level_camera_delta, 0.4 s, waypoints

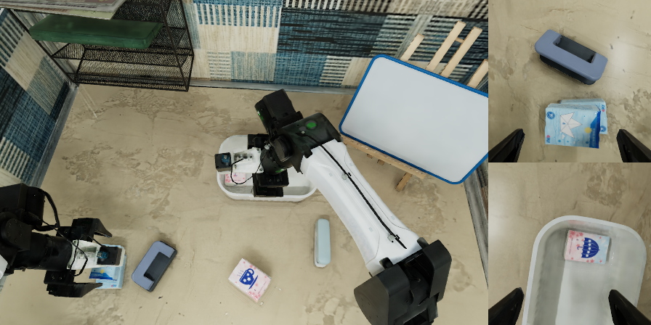R 17 649 280, -39 91 11, -10 -16 98, 88. L -300 664 93, 37 93 4, -6 7 -100, 91. Camera 762, -1 91 42, 100 1 0

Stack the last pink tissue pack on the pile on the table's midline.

R491505529489509523499 L500500500500500500501
